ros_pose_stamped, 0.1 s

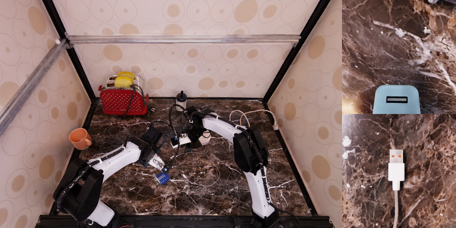R 341 -10 52, -18 39 -91, 91 41 0, 35. L 285 155 71, 34 -6 -94, -71 64 -30, 27. Camera -124 62 885, 64 0 -77, 0 -100 1
right_pose: {position: {x: 0.3407, y: -0.0103, z: 0.0522}, orientation: {x: -0.530, y: -0.820, z: -0.118, w: 0.183}}
right_gripper: {position: 0.0349}
left_pose: {position: {x: 0.2855, y: 0.1550, z: 0.0707}, orientation: {x: -0.411, y: 0.895, z: -0.100, w: 0.142}}
left_gripper: {position: 0.0272}

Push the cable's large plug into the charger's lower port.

right_pose: {position: {x: 0.3368, y: -0.0041, z: 0.0466}, orientation: {x: -0.536, y: -0.820, z: -0.108, w: 0.168}}
right_gripper: {position: 0.0348}
left_pose: {position: {x: 0.3071, y: 0.1464, z: 0.0955}, orientation: {x: -0.380, y: 0.880, z: -0.246, w: 0.144}}
left_gripper: {position: 0.0000}
